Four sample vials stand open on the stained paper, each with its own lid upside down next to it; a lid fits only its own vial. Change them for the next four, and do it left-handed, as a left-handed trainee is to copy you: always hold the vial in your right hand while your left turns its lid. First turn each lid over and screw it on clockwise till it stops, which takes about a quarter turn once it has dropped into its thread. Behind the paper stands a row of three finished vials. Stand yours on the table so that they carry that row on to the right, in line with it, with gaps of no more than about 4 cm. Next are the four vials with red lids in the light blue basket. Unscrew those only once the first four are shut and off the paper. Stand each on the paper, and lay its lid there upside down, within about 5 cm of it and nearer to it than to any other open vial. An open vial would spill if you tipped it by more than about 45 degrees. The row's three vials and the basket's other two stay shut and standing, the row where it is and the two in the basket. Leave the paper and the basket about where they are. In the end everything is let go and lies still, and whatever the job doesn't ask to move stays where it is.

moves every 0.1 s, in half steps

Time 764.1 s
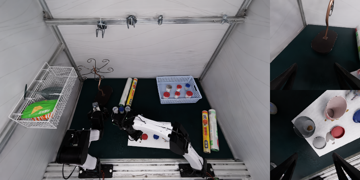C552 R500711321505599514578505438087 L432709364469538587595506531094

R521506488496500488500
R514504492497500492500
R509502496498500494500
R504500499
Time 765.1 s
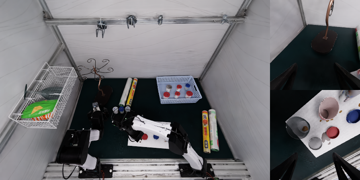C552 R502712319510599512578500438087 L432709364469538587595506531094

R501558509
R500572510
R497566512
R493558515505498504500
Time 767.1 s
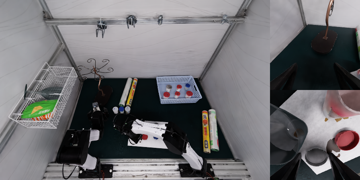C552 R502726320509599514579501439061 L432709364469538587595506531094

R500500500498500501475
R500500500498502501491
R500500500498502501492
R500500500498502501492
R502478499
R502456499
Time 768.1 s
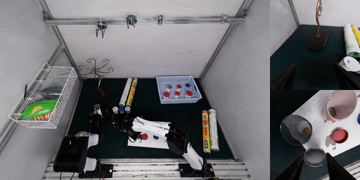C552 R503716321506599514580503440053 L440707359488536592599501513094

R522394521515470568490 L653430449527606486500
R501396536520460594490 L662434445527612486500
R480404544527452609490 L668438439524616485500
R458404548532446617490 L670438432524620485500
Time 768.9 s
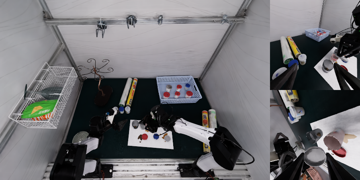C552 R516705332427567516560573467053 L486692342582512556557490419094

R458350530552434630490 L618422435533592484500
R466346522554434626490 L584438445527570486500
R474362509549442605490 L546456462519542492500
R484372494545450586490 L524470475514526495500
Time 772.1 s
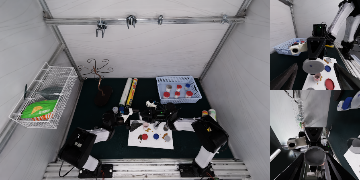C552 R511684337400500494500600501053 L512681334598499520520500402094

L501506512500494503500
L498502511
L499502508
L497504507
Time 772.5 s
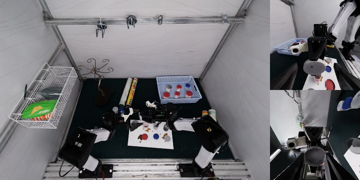C552 R511684337400500494500600501053 L512681335598500520520500402094

L497504507
L496504505
L498502504
hold
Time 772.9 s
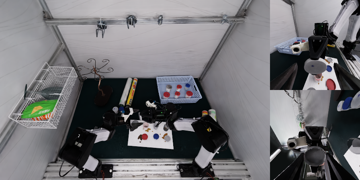C552 R511684337400500494500600501053 L512682335598501521521500402094

hold
hold
hold
L499498498500500500460
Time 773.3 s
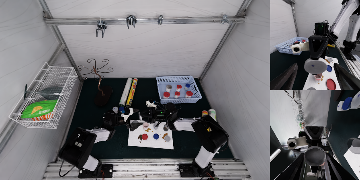C552 R511684337400500494500600501053 L512682335598501522522500402085

L499498498500500500460
L500498500500500500470
L499498498502500499490
L499498498502500499492
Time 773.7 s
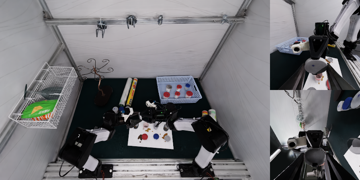C552 R511684337400500494500600501053 L512682336598501522522500402053

L499498498502500499492
L500498497502500499493
R500500500500500500540
R500500500500500500540
R500500500500500500527
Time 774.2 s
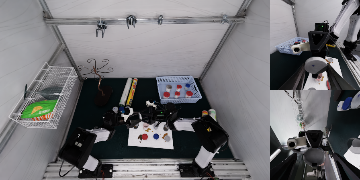C552 R511684337400500494500600501091 L512682336598500522522501402053

hold
hold
hold
R514500502 L484504494
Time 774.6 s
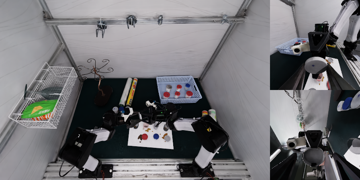C552 R511684337400500494500600501092 L512682336598500522522501402053

R526502506 L470504492
R547502511507500500500 L447508489491496509490
R563508512513500498500 L431510486486494515490
R572516515538500495500 L420532484468484541490
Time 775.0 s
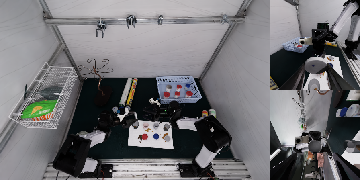C552 R518682342400499498499600508092 L503680336596503529529501404053

R575524515560502491500 L416562482448476562490
R574532521584502487500 L410592481428468581490
R575538522597504484500 L395614484411458596490
R576540527606504483500 L374630479400448611490
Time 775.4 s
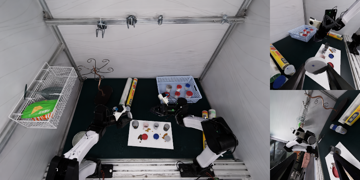C552 R531683349400504506506588547092 L495684337587532538542493409053

R575538530610504482500 L359634468393442621490
R574532531615504482500 L345632456390440628490
R573526534618504482500 L338630446387440631490
R571524533616504483500 L346630436394444620490
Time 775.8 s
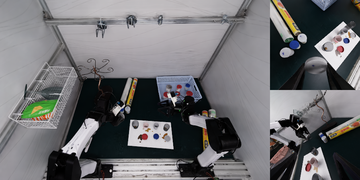C552 R544684357402507517518547586092 L478697340545583532571488431053

R566528534612504484500 L363618429405452605490
R550530525589500487500 L393602437431464579490
R533526515569498490500 L421588456452474557490
R517516503543494494500 L453576469473484534490
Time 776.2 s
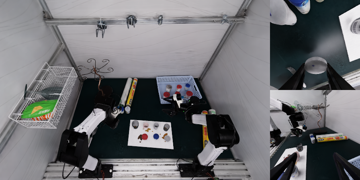C552 R553686362403504524524504597092 L464714335507600507585498447053

R505512496522494496500 L474576477482490520490
R501516494507494500500 L486568478488494511490
R501522494497494500500 L494558485490496507490
R501524494493494500500 L497540490494498505490
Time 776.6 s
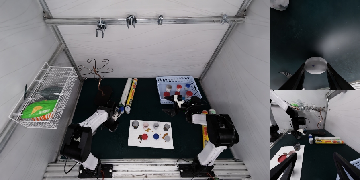C552 R553684362403503523523494597092 L462723334502600504586500449053

R501526494490496500500 L497530490494500502490
R502524496490496500500 L498520484492500503490
R500518497493498500500 L497514482490500503490
R500512497493498500500 L498512480490500503490
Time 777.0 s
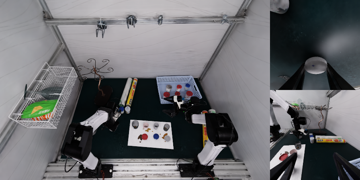C552 R553687361402503521521496598092 L462725335502600506586501449053

R499506498 L496512478488500504490
L496512478488500504490
L496510478488500504490
L496506481490500503490
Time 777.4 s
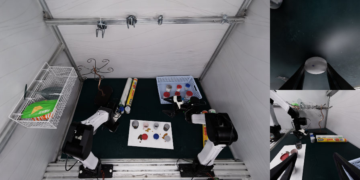C552 R553688361402504521521498598092 L462726333501600503586501449053

L497502485494498502490
L499500491
L499500496
hold
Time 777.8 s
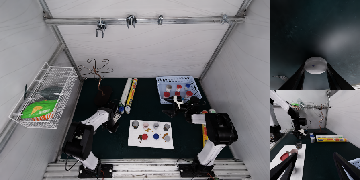C552 R553688361402504521521498598092 L462726332500600500586500450053

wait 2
L501504502
L501506502
L501506502502502499528
L502504506502502499528
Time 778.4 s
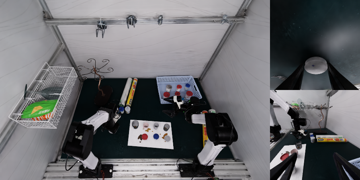C552 R553688361402504521521498598092 L461727331500600499586500450070

L502502506502502499519
L501500509
L501500509
L501500509
L503484508
L503470508
L502444506
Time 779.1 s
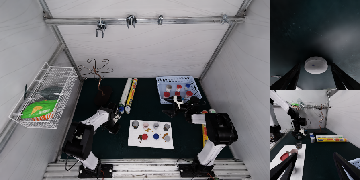C552 R553688361402504521521498598092 L461726331500600499586500450080

L502420506
L510404503
L519398499503504498500
L555414498506510495500
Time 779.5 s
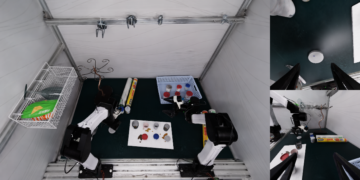C552 R553688361402504521521498598092 L464714334501600502585500448080

L588432496507516493500
L623448500510520490500
L642456509512522489500
L649466516512520486500
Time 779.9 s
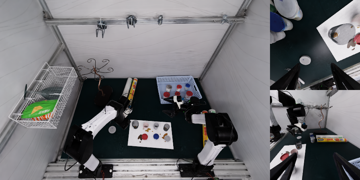C552 R553688361402504521521498598092 L484707335505600508576501435080

L647472520512518486500
L614476519511512487500
L587476519509506489500
L546480516506500491500
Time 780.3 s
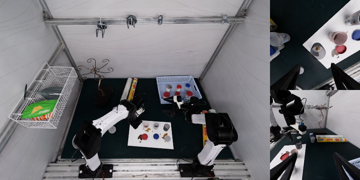C552 R553688361402504521521498598092 L501705336510599511569501428080

L523484511504496492500
L510488507504496495500
L509488506502496496500
L508488504
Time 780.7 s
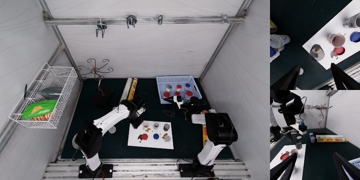C552 R553688361402504521521498598092 L502705337510599511569501428080

L508488504
L508490504
L507492503
L506496501
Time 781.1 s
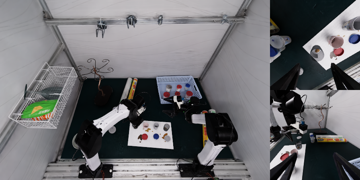C552 R553688361402504521521498598092 L503704338511599513570501429080

L503498500
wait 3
L503518498
L506534498
L505554496
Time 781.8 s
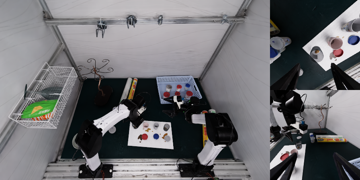C552 R553688361402504521521498598092 L504705338512598513570501429080

L504572495
L502568496
L502558499
L503538500
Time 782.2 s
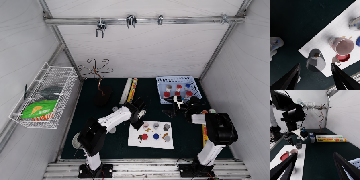C552 R553688361402504521521498598092 L504714337511599512570501429080

L503530500
L502522499
L498518497
L495516494
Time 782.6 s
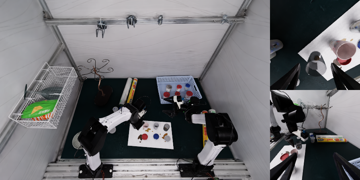C552 R553688361402504521521498598092 L505715338512598513570501429080

L494516492
L493516490
L493516490
L494514492
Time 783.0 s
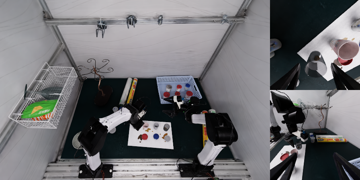C552 R553688361402504521521498598092 L504716338512599513570501429080

L496508495
hold
hold
hold
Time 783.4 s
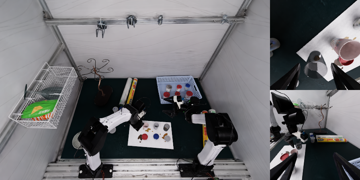C552 R553688361402504521521498598092 L504717337511599512570501429080

hold
L500500500499502498462
L500500500500502500462
L500500500500500500479
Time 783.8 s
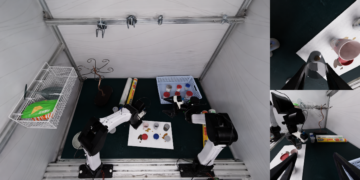C552 R553688361402504521521498598092 L504717337512599512570500429049

L500500500500500500493
L498500501500500500493
L500500500500500500493
R472502495502496503500 L500474500
R443504489504490505500 L500448500
R404512483503482508500 L501406502
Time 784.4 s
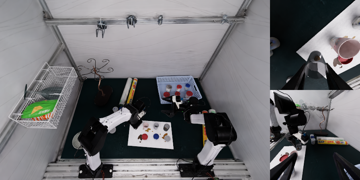C552 R548686360401502517517495598092 L504715337511599511570500429049

R378524482500478510500 L501372504
R366526485499478513495 L490360517506492481490
R367520487502480513495 L473364524504484468490
R373514491502482513494 L451384548502470442504
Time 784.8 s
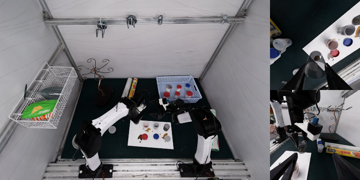C552 R526689356400497500500493600087 L503699340519597513573494432049

R377514490502484513500 L440398578504458423500
R408516495498490511500 L456422573506462427490
R434520498496494508500 L482440554508474435490
R468522503492500503500 L513454528507490455504
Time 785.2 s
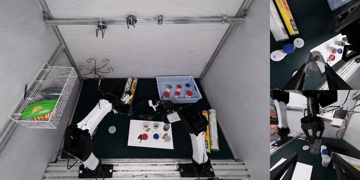C552 R510689353401491490491488599086 L493691351543588520582471450049

R487520509493504500500 L522460514508498470500
R497522510492506499500 L516460508509500481490
R500526510492506499500 L507464507511498487490
R499526508492504499500 L502468506510498490504
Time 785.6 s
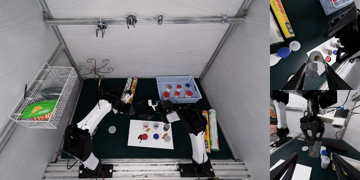C552 R509688354401490491492488599086 L495690351550585520579465450049

R499526508492504499500 L500470507509498491500
R499524506492504499500 L499472506508498494490
R501516504493502497500 L499482506505498496490
R501506502 L499490506503500498504
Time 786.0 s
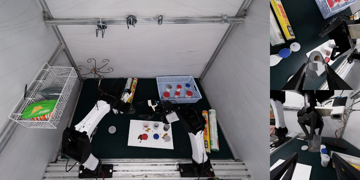C552 R509691355401491493493491599086 L495687352552582523578464449049

R500504500 L501496504
R499504498 L500496503502500499490
R500504500
L501498502501500502504
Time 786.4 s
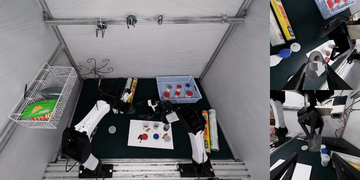C552 R509691355401491493493491599086 L495686352553582523578464449049

hold
L501498502500500500490
hold
R486504498 L501498502501500502504
